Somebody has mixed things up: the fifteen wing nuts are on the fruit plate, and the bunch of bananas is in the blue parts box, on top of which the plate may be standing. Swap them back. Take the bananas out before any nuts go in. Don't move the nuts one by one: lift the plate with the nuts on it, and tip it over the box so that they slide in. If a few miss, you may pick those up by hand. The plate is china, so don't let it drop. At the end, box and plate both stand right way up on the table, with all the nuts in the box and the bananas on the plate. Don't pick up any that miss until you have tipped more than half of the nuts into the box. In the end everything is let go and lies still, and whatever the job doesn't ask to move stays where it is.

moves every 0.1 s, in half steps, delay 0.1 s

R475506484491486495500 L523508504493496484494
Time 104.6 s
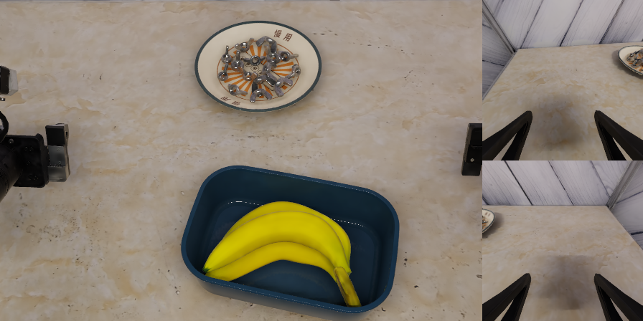C554 R581656375506548588600498494088 L423655380503546589600502496088

R450510467483472490500 L544516507484492471494
R434502458480458487500 L565514516481490457490
R429490455478450486500 L570510523477486451493
R433490456477448485494 L565508523475484447490
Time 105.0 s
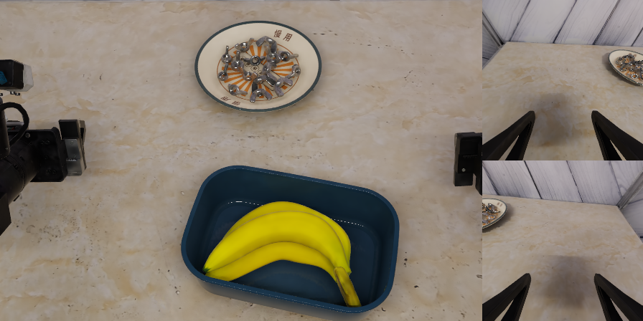C554 R575656372498553585600494506088 L431656382509549587599489496078

R433488460475446484494 L565510523471484445494
R429484463476444482494 L564512520471486445491
R430482461476442482500 L570514519470488442493
R431484455476442482500 L574514516470488442490
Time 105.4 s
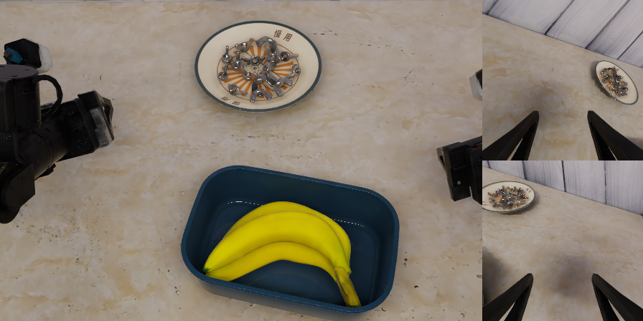C554 R566652368482561577594488531081 L441655387517554582593464504067

R432484453478442483500 L577512518470490442493
R432484450478442483500 L579508519473490441491
R433482451477442485500 L578506521473490441494
R433478451477444485494 L576506520473492441490
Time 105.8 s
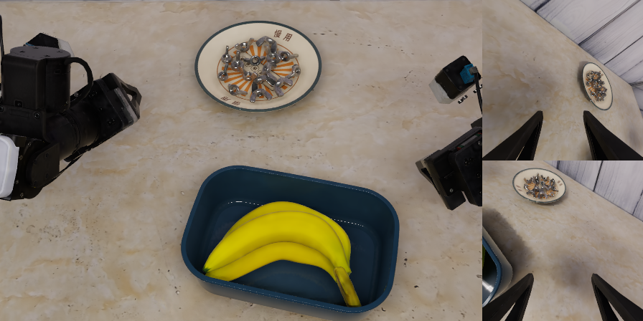C554 R556649363469570564581484557081 L453657390529557577580442513055

R436480450477444485494 L578502521472492443493
R436490446475446484495 L578500521474492444490
R440496443472446484500 L580500522476492445494
R440494443472446484500 L580502522476494448491
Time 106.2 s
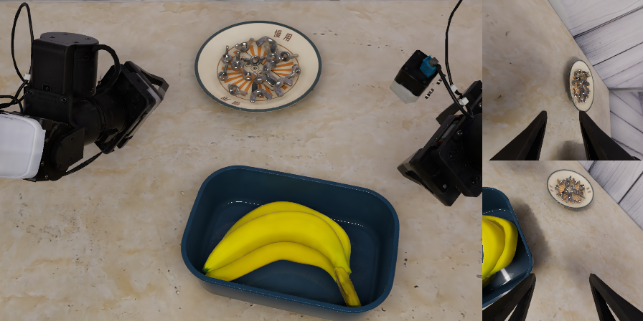C554 R547643360461577550562482576074 L464657394541556572561425524043

R442488444472448484500 L578498525478494449493
R442488444473448483500 L576494529482494451490
R444488441472448484500 L577494530482496454493
R446488440472448484494 L555494521489498466500
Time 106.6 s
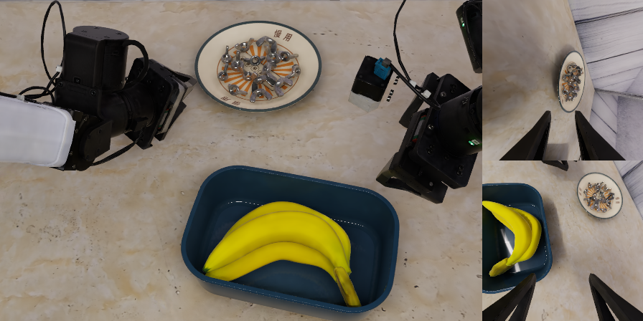C554 R537640356457584532539485591074 L475659397551553567542416534032

R448488441472450484494 L533494511494498478500
R449486444474452485495 L515490506498498487500
R456488448476458486500 L510492506499500493500
R465492453476464489500 L509494505
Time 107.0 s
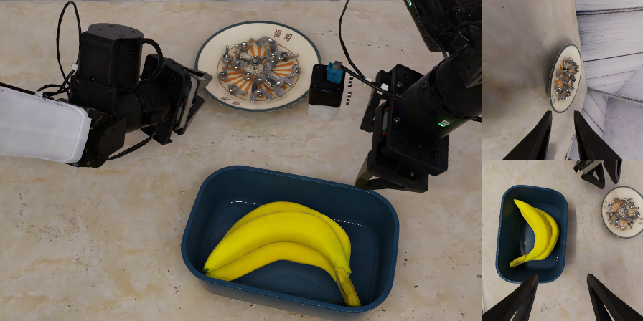C554 R527636352458590516515490598067 L480659398555551566533414539030

R473494458478472490500 L507494504
R479496463482478492500 L506496506
R481496469485482494500 L505500503
R483496472487484495500
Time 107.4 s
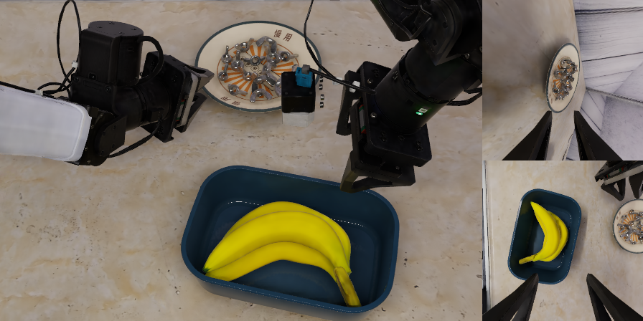C554 R522634349461592506502494600067 L480658399556550566532413538030

R484496475487486495500
R485498478487486495500
R485498478487486495500
R489500478489490496500
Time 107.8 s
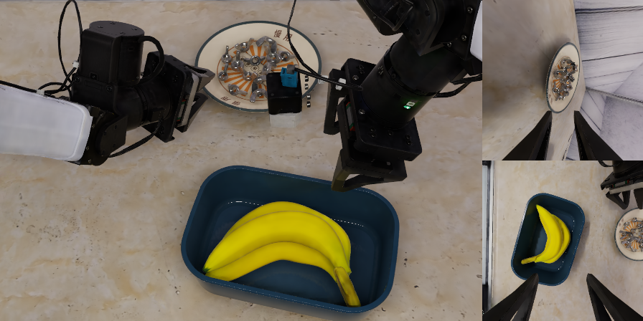C554 R519633349462592503495495600067 L481658399556550566532413539030

R497502477488492498500
R501502478489496499500
R499502481489496499500
R498502483491496500500
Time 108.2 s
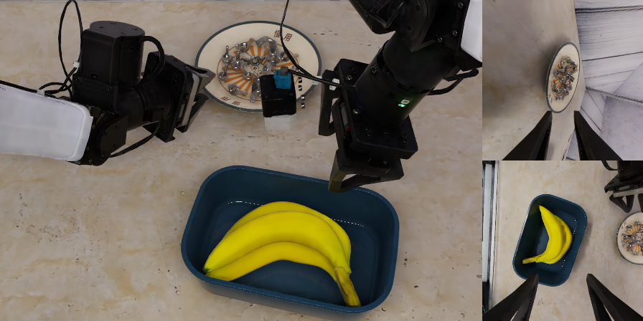C554 R518633348463593501493496600067 L481658399557550566532413538030

R498502483491496500500
R499502486491498500500
R498500487494498499500
R498500492
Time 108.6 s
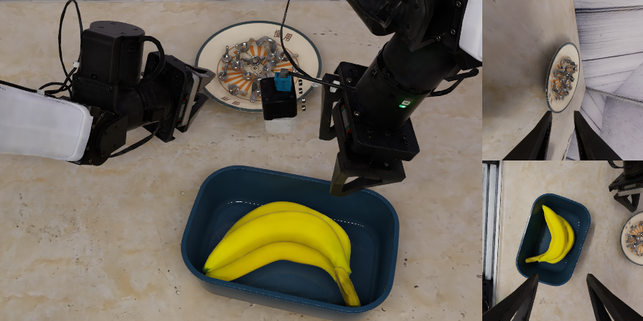C554 R519633347463593498492499600067 L481658399557550566532413538030

R498500495
hold
hold
hold
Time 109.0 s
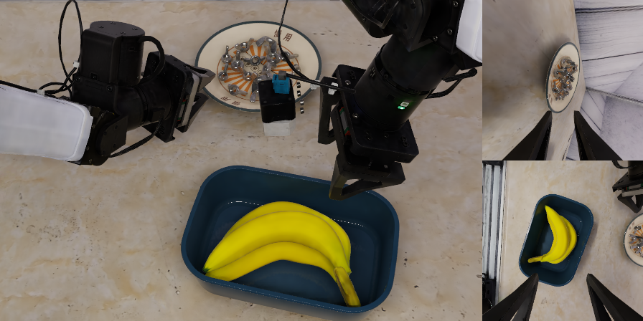C554 R518633346464593496491501600067 L481658399557550566532413538030

L503510504505500498500
L503520506509500496500
L503540504507500495500
L501554498
L503554495498498499500
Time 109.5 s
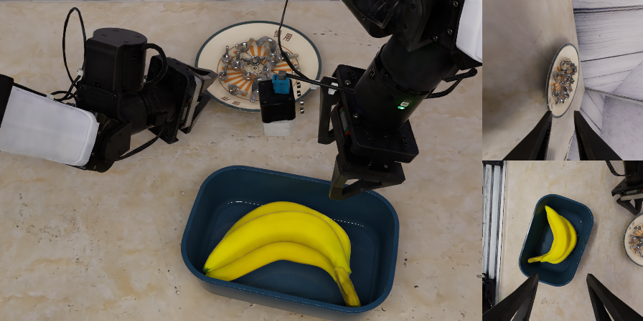C554 R518633346464593496491501600067 L482662401557547567530411535030

L507546499
L512532507
L515520515498498499500
L509508517
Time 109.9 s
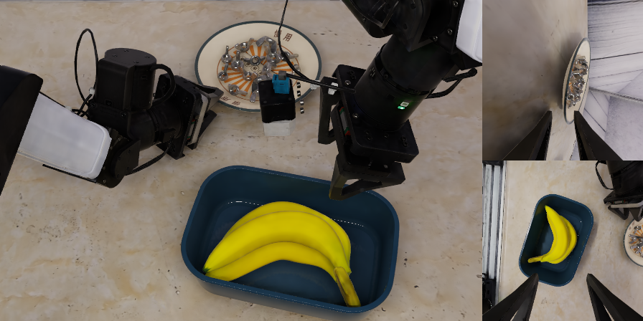C554 R518633346464593496491501600067 L484670401558548566531412536030

L506500517
L506502515
L507506513
L506514510497496501493
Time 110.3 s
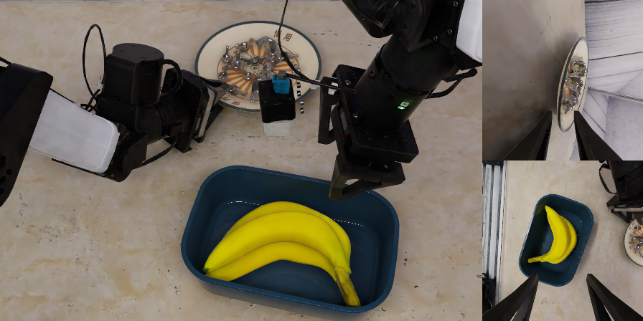C554 R518633346464593496491501600067 L486669404559546567530411535030

L502520508495496502493
L498520503495496502500
L496520503495496502491
L496518500495496502491
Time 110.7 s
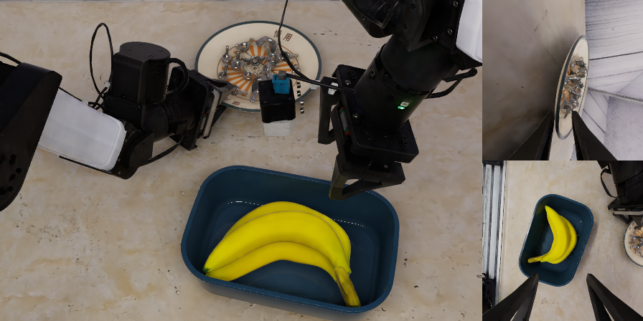C554 R518633346464593496491501600067 L487670405559546566530411534022

L496516500495496502495
L496514500
L496510500
L496510500
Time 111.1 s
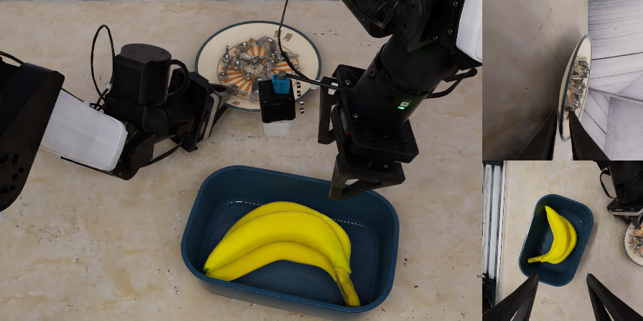C554 R518633346464593496491501600067 L487671405559546566530411535015

L494510499
L494510499
L494510499
L496508500
L497508498
L497506498
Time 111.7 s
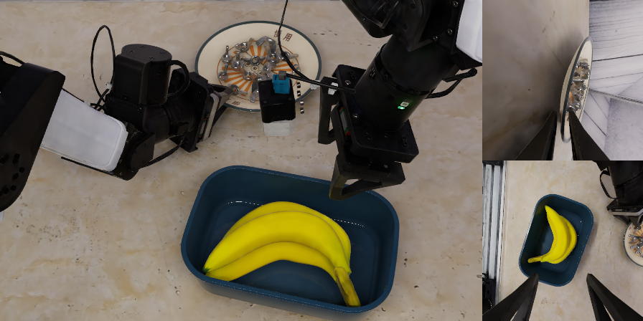C554 R518633346464593496491501600067 L487672405558547567530412536015

hold
hold
hold
hold
R477514512510504506500 L500500500502500501484
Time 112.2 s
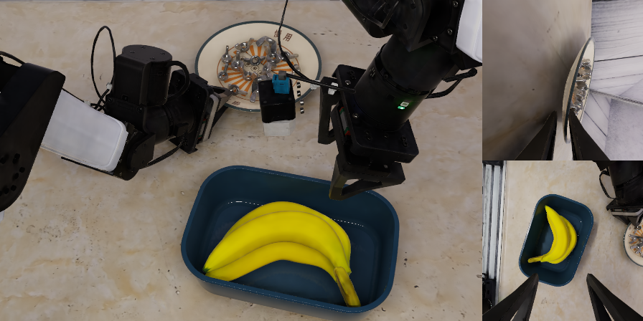C554 R518633346464593496491501600067 L487672405558548566530412537015

R452530524519508511500 L500500500502500501484
R443532528524510514500
R435530526528508516500
R432528524530510517500
